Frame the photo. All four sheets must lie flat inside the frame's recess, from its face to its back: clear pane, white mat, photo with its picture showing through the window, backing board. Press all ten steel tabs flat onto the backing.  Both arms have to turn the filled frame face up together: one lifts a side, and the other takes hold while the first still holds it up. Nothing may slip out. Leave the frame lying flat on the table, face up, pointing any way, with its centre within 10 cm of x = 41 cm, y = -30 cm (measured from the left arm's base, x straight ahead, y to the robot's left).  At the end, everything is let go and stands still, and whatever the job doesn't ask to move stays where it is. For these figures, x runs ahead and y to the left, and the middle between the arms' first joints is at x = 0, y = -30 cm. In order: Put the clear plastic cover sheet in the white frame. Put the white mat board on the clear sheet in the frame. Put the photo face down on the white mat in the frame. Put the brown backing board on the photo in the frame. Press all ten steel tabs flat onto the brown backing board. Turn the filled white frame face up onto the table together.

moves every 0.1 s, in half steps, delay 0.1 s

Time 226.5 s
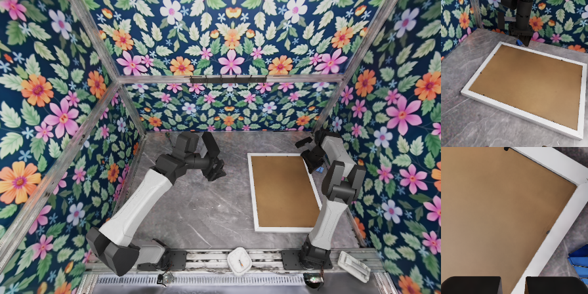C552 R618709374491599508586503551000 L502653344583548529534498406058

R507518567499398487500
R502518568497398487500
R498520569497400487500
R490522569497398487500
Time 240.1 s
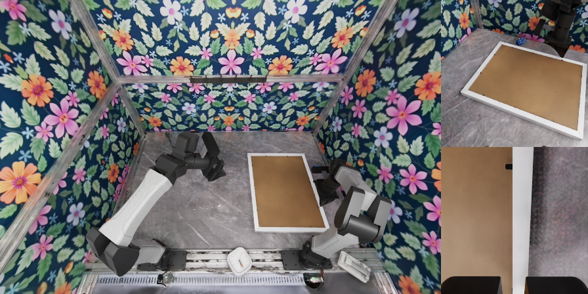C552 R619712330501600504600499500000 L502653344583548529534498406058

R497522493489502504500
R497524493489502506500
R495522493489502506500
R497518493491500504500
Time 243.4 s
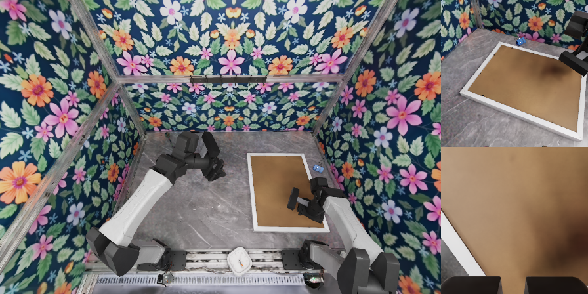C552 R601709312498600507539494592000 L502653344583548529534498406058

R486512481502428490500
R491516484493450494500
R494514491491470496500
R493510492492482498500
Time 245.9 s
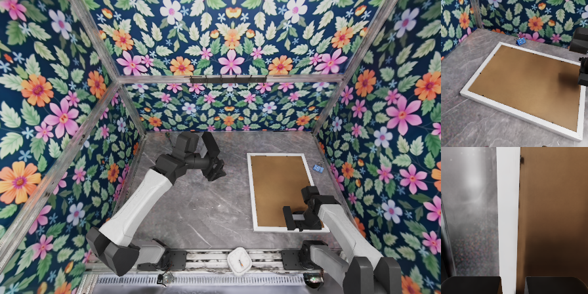C552 R598715306500600494499506600000 L502653344583548529534498406058

R420538483496498550500
R401548486495494562500
R382556490493492572500
R384556488489494571500
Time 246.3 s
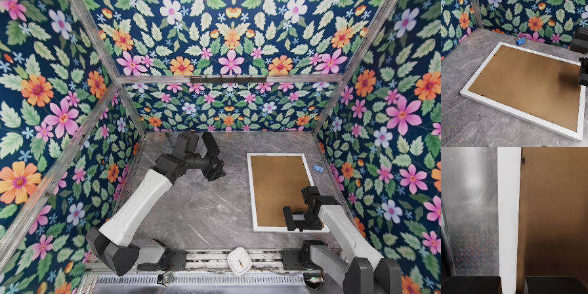C552 R598715306499600494498506600000 L502653344583548529534498406058

R385560484485494570500
R393558474482498566500
R403556464482502559500
R403554466483502560500
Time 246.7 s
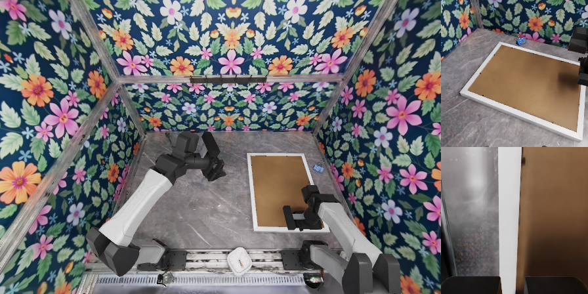C552 R598715306499600492498508600000 L502653344583548529534498406058

R401556465483502560500
R401554465483502560500
R401554465483502560500
R401556465483502560500
R401554465483502560500
R401554465483502560500
R401554465483502560500
R401556465483502560500
R403556466483502560500
R403556466483502560500
R401554465483502560500
R401556465483502560500
R500500500500500500500
hold
R491506504
R489508504
R489506502
R491506504499504506500
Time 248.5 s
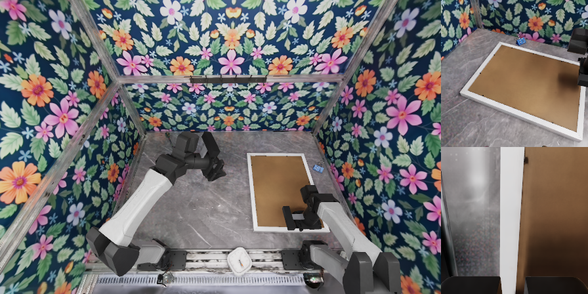C552 R598715306500600491496509600000 L502653344583548529534498406058

R491506504501504506500
R491506504501504506500
R489506504501504506500
R489506504501504506500
R455526499498502528500
R419546495496498550500
R408548522505490556500
R396550550515482564500
R397552546513482564500
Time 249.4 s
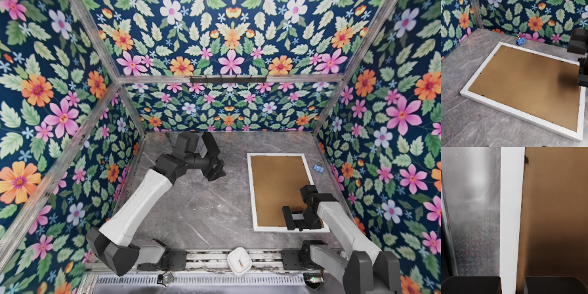C552 R598715306500600491496509599000 L502653344583548529534498406058

R396556538509484563500
R410546483489496555500
R500500500500500500500
R500500500500500500500
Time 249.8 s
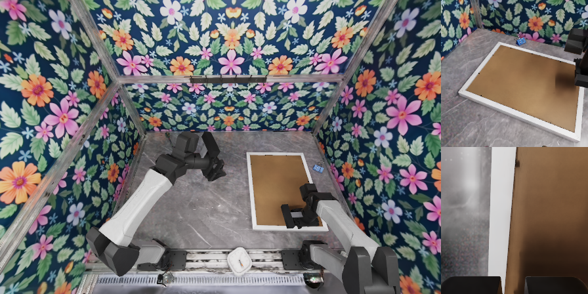C552 R596716310496600495492505600000 L502653344583548529534498406058

R496500511
R496504511
R496502509
R496502509
R496504509
R496504509
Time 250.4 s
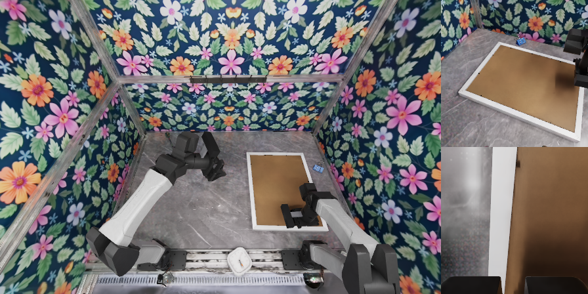C552 R596716310497600493492507599000 L502653344583548529534498406058

R496488518514500503500
R496474528528502502500
R476466538532502505500
R455468540529504506500
R422480531515510507500
R401480526508518510500
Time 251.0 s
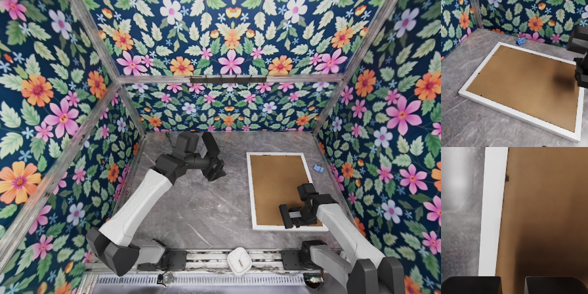C552 R592713313496600504487496599000 L502653344583548529534498406058

R390480516506526511500
R385478511506532511500
R385480494506534511500
R385482484504534511500
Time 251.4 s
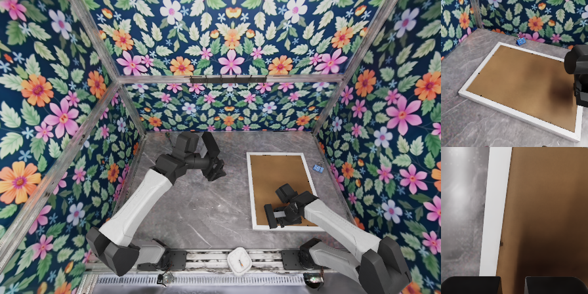C552 R575713313494600502487497599000 L502653344583548529534498406058

R417488487501532506500
R446494495500528502500
R470494506502522502500
R476490516507516506500
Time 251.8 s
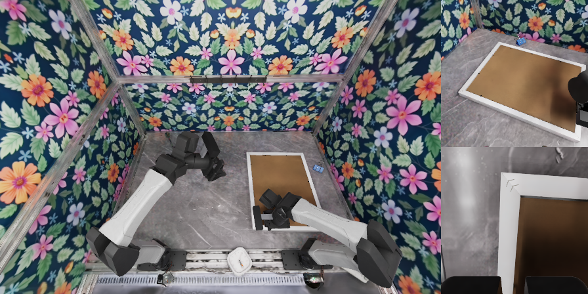C552 R565714308496600499496501600000 L502653344583548529534498406058

R477484522509512508500
R477484522509508506500
R477484522509506508500
R477484522509506508500
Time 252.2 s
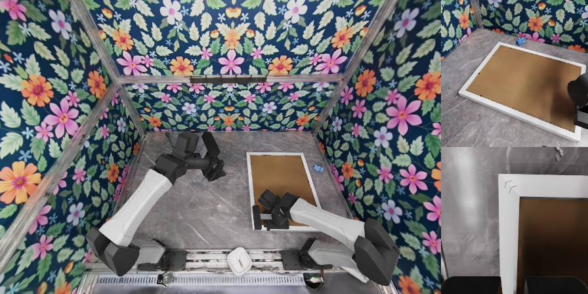C552 R565715307497600498500502600000 L502653344583548529534498406058

R479486520509504508500
R489492512505502503500
R498498502
hold
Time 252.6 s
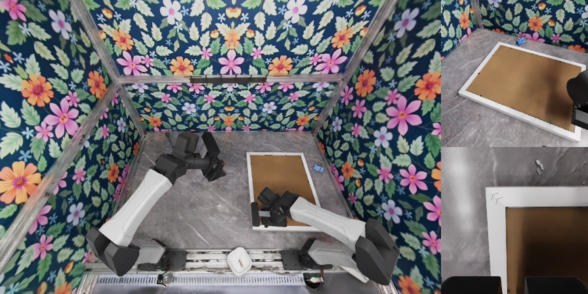C552 R562713310494600502501498600000 L502653344583548529534498406058

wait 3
R499500496498500502500
R500500490493500503500
R500504488492500500500
R503508486490500498500
R505512485487500495500
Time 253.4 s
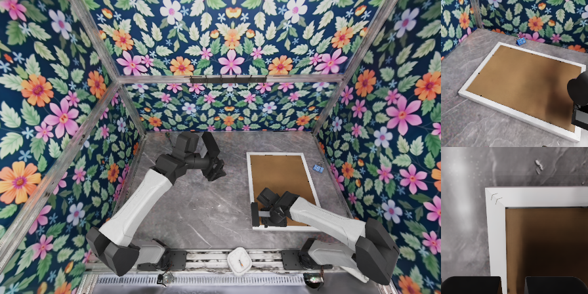C552 R562713310494600502502498600000 L502653344583548529534498406058

R505514485485500493500
R505514485487500493500
R505510487489500496500
R505508487490500498500
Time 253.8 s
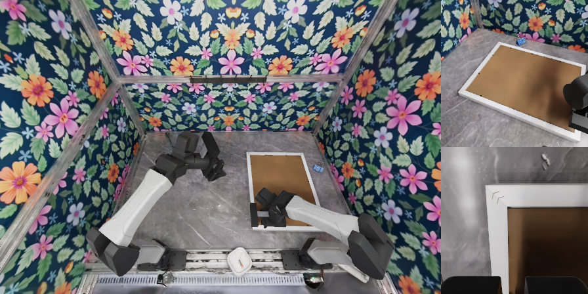C552 R562715309498600498502502600000 L502653344583548529534498406058

R505508487490500498500
R503518484490498500500
R504528482489494502500
R513528515506488493500
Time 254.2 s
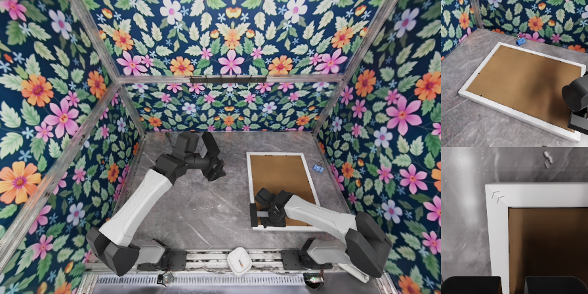C552 R562716310499600498502502600000 L502653344583548529534498406058

R530528541518484481500
R539526529513486478500
R541526519507488477500
R532530474486494487500
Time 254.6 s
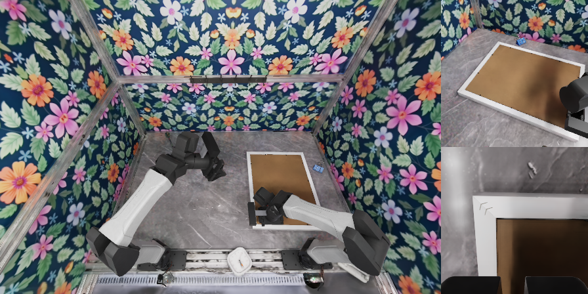C552 R561716314498600504498496600000 L502653344583548529534498406058

R524536435466500495500
R524536435468500495500
R523534439468500495500
R522534441470500496500
R520534441470500496500
R520536441470500496500
R522534443470500496500
R522534443470500496500
R522534443470500496500
R522536441470500496500
R520534441470500496500
R520534441470500496500
R522536443470502496500
R522536443470502496500
R500500500500500500500
hold
R505500497
R503502495
R498488502505500507500
R492474507512500513500
R488466510511518517500
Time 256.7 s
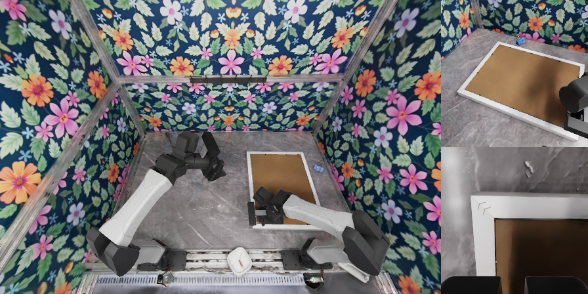C552 R561716314498600506498494600000 L502653344583548529534498406058

R484470509507534516500
R480482506496558509500
R481490502488574508500
R479500502485586505500
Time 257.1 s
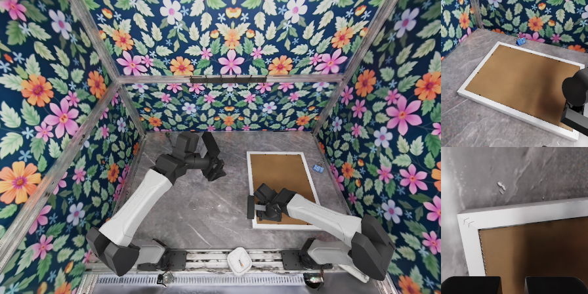C552 R557711317492599512515489598000 L502653344583548529534498406058

R478504499483592505500
R471504502482594507500
R468504506484596507500
R465504509484596507500
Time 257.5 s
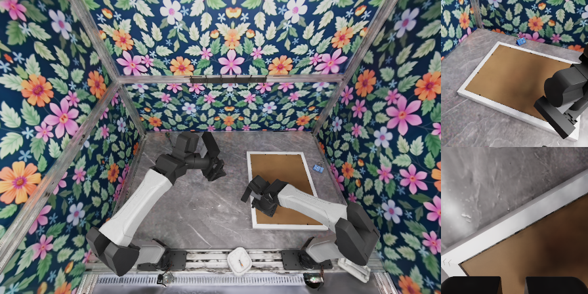C552 R552710320494599510555494583000 L502653344583548529534498406058

R463504511484596507500
R462504515484596507500
R458504518484596507500
R457506522484596507500
